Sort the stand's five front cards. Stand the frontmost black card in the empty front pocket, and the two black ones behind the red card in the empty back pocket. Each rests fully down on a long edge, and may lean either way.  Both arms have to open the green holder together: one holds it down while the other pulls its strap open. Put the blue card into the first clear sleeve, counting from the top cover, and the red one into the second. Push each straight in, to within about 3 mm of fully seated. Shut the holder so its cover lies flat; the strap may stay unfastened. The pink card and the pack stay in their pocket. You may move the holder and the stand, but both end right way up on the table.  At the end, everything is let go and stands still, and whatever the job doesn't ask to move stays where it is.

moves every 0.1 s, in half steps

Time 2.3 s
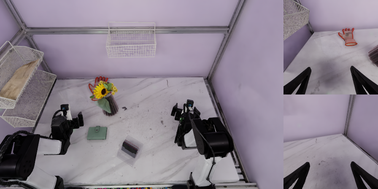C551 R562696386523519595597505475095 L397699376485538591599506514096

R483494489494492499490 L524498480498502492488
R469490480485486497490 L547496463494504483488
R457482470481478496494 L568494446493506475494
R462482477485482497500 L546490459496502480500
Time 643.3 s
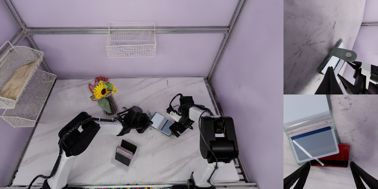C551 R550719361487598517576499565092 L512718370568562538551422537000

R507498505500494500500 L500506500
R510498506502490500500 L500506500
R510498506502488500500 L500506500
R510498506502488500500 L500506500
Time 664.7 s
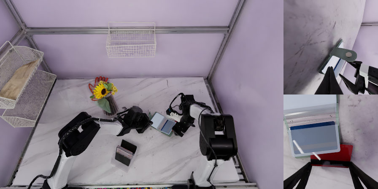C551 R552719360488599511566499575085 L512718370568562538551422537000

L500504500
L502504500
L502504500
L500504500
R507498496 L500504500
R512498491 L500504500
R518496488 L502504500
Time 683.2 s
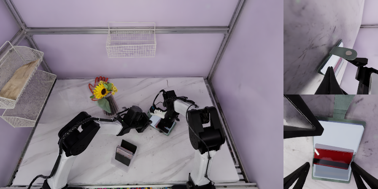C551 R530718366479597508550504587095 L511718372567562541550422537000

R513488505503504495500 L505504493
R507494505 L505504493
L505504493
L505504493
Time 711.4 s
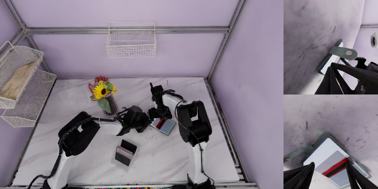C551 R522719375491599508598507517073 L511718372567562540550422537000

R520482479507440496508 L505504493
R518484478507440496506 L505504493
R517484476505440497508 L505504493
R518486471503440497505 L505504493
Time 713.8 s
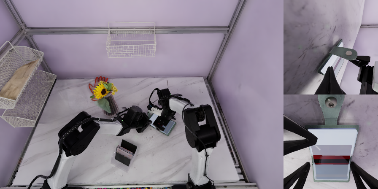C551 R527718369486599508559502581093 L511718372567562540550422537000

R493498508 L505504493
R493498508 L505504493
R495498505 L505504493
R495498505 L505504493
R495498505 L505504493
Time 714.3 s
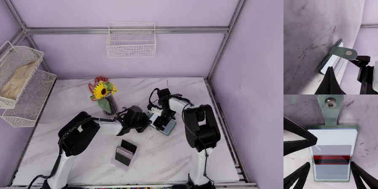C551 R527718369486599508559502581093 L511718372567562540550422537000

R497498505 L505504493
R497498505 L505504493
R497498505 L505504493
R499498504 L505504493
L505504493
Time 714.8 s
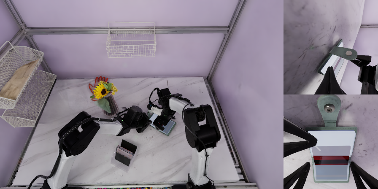C551 R527718370485599509559502580093 L511718372567562540550422537000

L505504493
L505504493
L505504493
R500504500 L505504493
R500508500 L505504493
R500510502 L505504493
R500512502 L505504493
R500514500 L505504493
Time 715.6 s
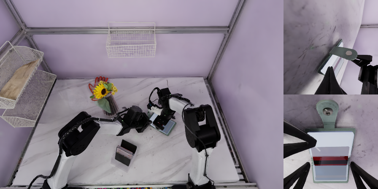C551 R526718370485598510559501580093 L511718372567562540550422537000

R500516498 L505504493
R502518498 L505504493
R501520496 L505504493
R501522494 L505504493
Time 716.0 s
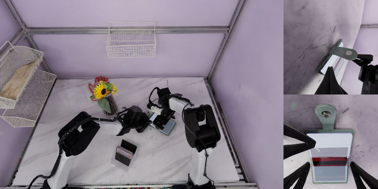C551 R526718371485598511559500580093 L511718372567562540550422537000

R502522491 L505504493
R502522491494498499500 L505504493
R504522489493498497500 L505504493
R502522489493498497500 L505504493
R504522489493500497500 L505504493
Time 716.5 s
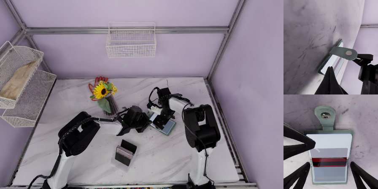C551 R526718371484598511559500580093 L511718372567562540550422537000

R504520491493500497500 L505504493
R502514491 L505504493
R503508493 L505504493
R503504495 L505504493
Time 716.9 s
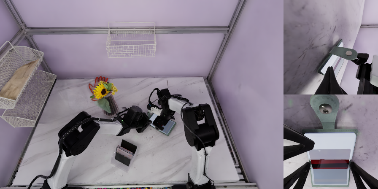C551 R526720371485598509559502580093 L511718372567562540550422537000

R503504495 L505504493
R501504496 L505504493
R501504496 L505504493
R503504495 L505504493
R503504495 L505504493
R502502498 L505504493
L505504493
L505504493
L505504493
L505504493
R500498502500500500495 L505504493
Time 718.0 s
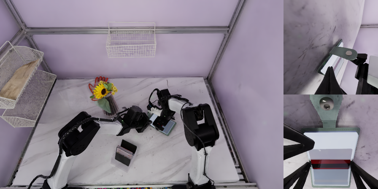C551 R526720370485599508559502580093 L511718372567562540550422537000

R500498502500500500495 L505504493
R500498502502500500495 L505504493
R498498502502500502495 L505504493
R500498502502500502495 L505504493
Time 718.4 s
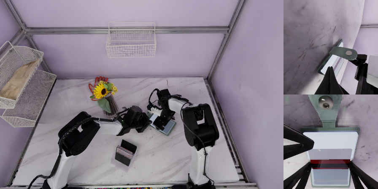C551 R527721370486599509559502580086 L511718372567562540550422537000

R500498500500500502495 L505504493
R498498498500500502495 L505504493
R498498498500500502495 L505504493
R500498498500500500508 L505504493
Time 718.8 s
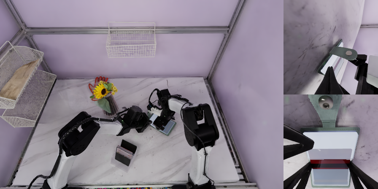C551 R527721370486599509559502580085 L511718372567562540550422537000

R496498501 L505504493
R494498501 L505504493
R493496504 L505504493
R491496508 L505504493
R490496510 L505504493
R486494513 L505504493
R485494516 L505504493
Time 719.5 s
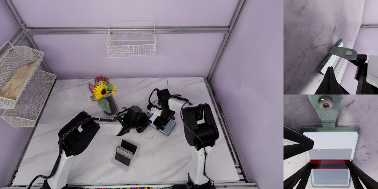C551 R527721370486599508559502580085 L511718372567562540550422537000

R483494516 L505504493
R483494514 L505504493
R483496514 L505504493
R483494514 L505504493
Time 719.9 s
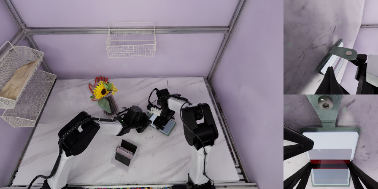C551 R527720370487599507559502580085 L511718372567562540550422537000

R485494514 L505504493
R485494514 L505504493
R485494514 L505504493
R485494514 L505504493
R486496513 L505504493
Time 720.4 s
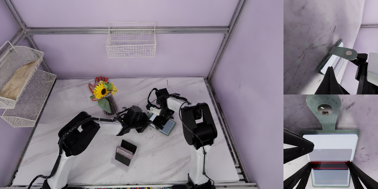C551 R526720371487599507560502580085 L511718372567562540550422537000

R490496510 L505504493
R493496508 L505504493
R493496508 L505504493
R493496508 L505504493
R493496508 L505504493
R493496508 L505504493
R493496508 L505504493
R493496508 L505504493
R493496508 L505504493
R495496507 L505504493
R495496507 L505504493
R495496507 L505504493
R497496505503498503514 L505504493
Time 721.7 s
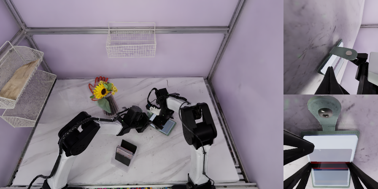C551 R525720371487599507560502580086 L511718372567562540550422537000

R501496504503500503511 L505504493
R502498502503498503507 L505504493
R511502496 L505504493
R514502491 L505504493
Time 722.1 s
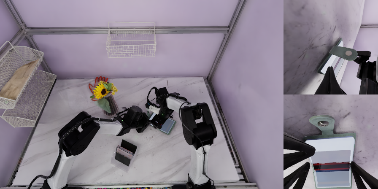C551 R524719373484598509561503580095 L511718372567562540550422537000

R516502490 L505504493
R519502486 L505504493
R523504483 L505504493
R528504480 L505504493
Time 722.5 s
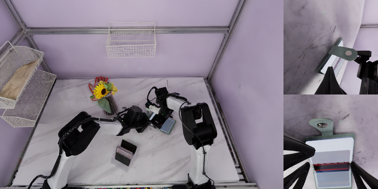C551 R523719373483598510560502580095 L511718372567562540550422537000

R531508475497498495500 L505504493
R536510468494498491500 L505504493
R540512459489498488500 L503504495
R544512456487500486500 L503504495
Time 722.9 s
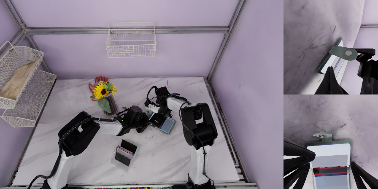C551 R521719375479597514559501581095 L511718372567562540550422537000

R546512455486500485500 L503504495
R545512453486500485500 L503504495
R545512453486500485500 L503504495
R544512458486502485500 L503504495
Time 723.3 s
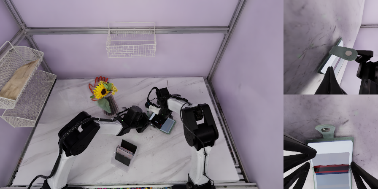C551 R523719373480597513558501581095 L511718372567562540550422537000

R536508470487502486500 L503504495
R524506478490502490500 L503504495
R511502485494500493500 L503504495
R503500493 L503504495
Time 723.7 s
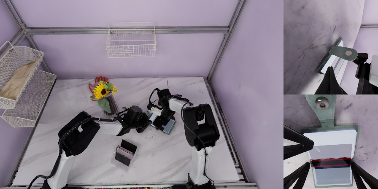C551 R527720371485598510559501581095 L511718372567562540550422537000

R501500496 L503504495
R499500496 L503504495
L503504495
L503504495
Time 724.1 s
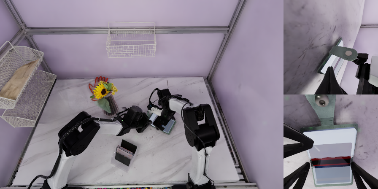C551 R527720370485598509559501581095 L511718372567562540550422537000

L503504495
L503504495
L503504495
R498500500498498500500 L503504495
R497500503498496498500 L503504495
R495500503495494497500 L503504495
R495498505495492497500 L503504495
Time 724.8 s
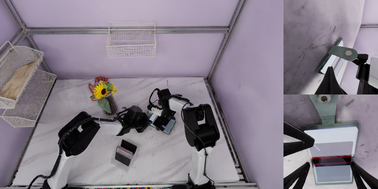C551 R527719370486599508559502581095 L511718372567562540550422537000

R494500511495490495500 L503504495
R493504514497488495500 L503504495
R493512514497490497500 L503504495
R493518508497492497500 L503504495
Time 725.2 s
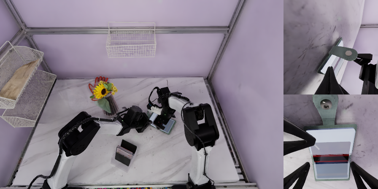C551 R527718370487599507556502583095 L511718372567562540550422537000

R493518508498494498500 L503504495
R492516510 L503504495
R492516510 L503504495
R494514510 L503504495
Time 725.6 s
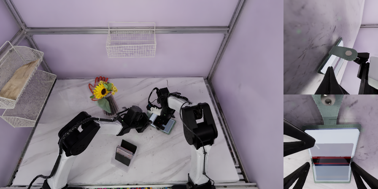C551 R527720370488599505555502584095 L511718372567562540550422537000

R495506507 L503504495
R497500507 L503504495
R497500507 L503504495
R497500507 L503504495
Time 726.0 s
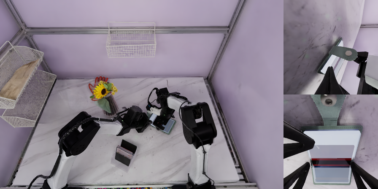C551 R527720371488599505554502584095 L511718372567562540550422537000

L503504495
L503504495
L503504495
L503504495
L503504495
R500500498500502500495 L503504495
R500500498500502500495 L503504495
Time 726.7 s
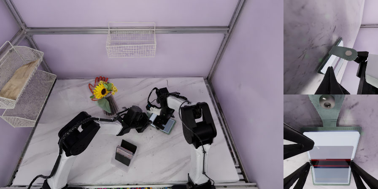C551 R527720371488599505554502584092 L511718372567562540550422537000

R500500498500502500495 L503504495
R502500498498500500495 L503504495
R502500498498500500495 L503504495
R502500498498500500495 L503504495
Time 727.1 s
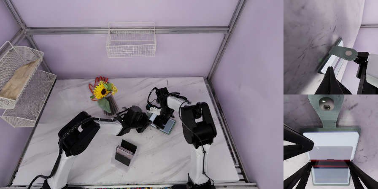C551 R526720371488599506554502584086 L511718372567562540550422537000

R500500500500502500495 L503504495
R500500500500502500495 L503504495
R500500500500500500495 L503504495
R498498500500500500508 L503504495
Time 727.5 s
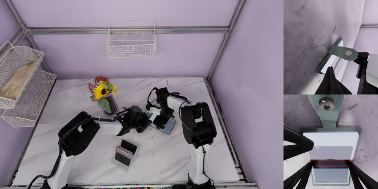C551 R526720371488599506554502584085 L511718372567562540550422537000

R496498501 L503504495
R495498503 L503504495
R491498506 L503504495
R489496506 L503504495
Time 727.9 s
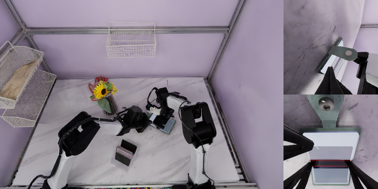C551 R527720371489599505554502584085 L511718372567562540550422537000

R485496507 L503504495
R485496507 L503504495
R483498508 L503504495
R483498508 L503504495
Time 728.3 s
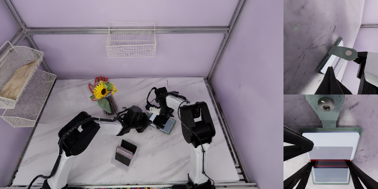C551 R527720371490599504554502584085 L511718372567562540550422537000

R483496508 L503504495
R483496508 L503504495
R483496508 L503504495
R483496508501500506500 L503504495
